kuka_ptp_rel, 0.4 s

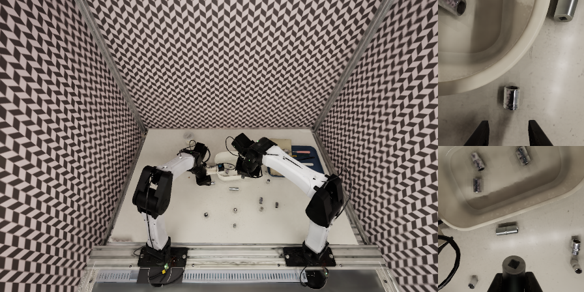R joints 40 107 101 -71 0 55, 307 -47 157, 16 13 -98, -24 -96 -17, 17. L joints -20 109 75 -47 17 56, 336 125 37, 2 -32 -95, -98 -20 5, 35. Camera -111 55 882, 63 1 -78, 0 -100 -2

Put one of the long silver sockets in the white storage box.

R: PTP_REL {A1 -5.66, A2 20.41, A3 25.66, A4 -4.18, A5 -0.88, A6 -5.45}
R: GRIP(0.0)
L: PTP_REL {A1 0.02, A2 0.03, A3 0.05, A4 -0.11, A5 0.11, A6 -0.23}
L: GRIP(34.9)
